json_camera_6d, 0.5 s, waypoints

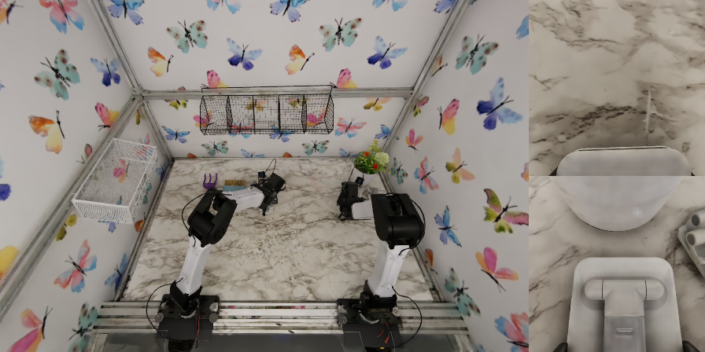R 409 103 1035, 44 -13 89, 85 38 -36, 63. L -2 100 1034, -6 7 100, 99 -12 7, 63. Camera 881, -2 -65 -76
{"right": {"position": [0.409, 0.103, 1.035], "rotation": [0.293, -0.916, -0.275, 0.850, 0.381, -0.364], "gripper": 0.063}, "left": {"position": [-0.002, 0.100, 1.034], "rotation": [-0.122, -0.990, 0.063, 0.991, -0.118, 0.067], "gripper": 0.063}}

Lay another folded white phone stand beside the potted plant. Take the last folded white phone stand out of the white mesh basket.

{"right": {"position": [0.409, 0.102, 1.036], "rotation": [0.291, -0.917, -0.273, 0.855, 0.378, -0.356], "gripper": 0.022}, "left": {"position": [-0.005, 0.112, 1.038], "rotation": [-0.107, -0.990, 0.093, 0.992, -0.100, 0.075], "gripper": 0.022}}
